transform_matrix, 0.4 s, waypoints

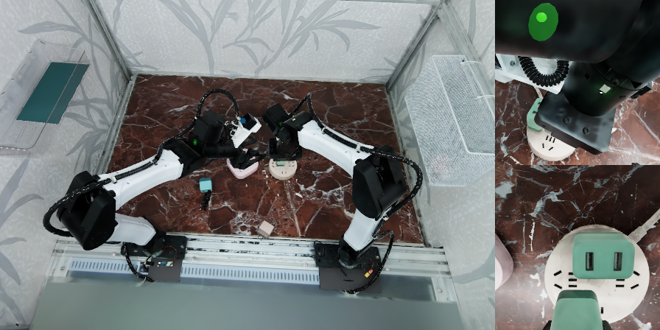R 301 -88 101, 22 3 -97, 8 -100 -2, 26. L 262 -4 207, 31 -84 -45, -88 -43 19, 62. Camera -173 9 922, 47 2 -88, 5 -100 1
right matrix: 0.971 0.078 0.224 0.301 0.073 -0.997 0.033 -0.088 0.226 -0.015 -0.974 0.101; gripper: 0.026
left matrix: 0.350 -0.885 0.309 0.262 -0.340 -0.427 -0.838 -0.004 0.873 0.188 -0.450 0.207; gripper: 0.062

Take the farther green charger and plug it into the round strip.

right matrix: 0.971 0.058 0.234 0.302 0.055 -0.998 0.020 -0.089 0.234 -0.007 -0.972 0.094; gripper: 0.000
left matrix: 0.346 -0.885 0.310 0.262 -0.338 -0.426 -0.839 -0.005 0.875 0.186 -0.447 0.207; gripper: 0.064
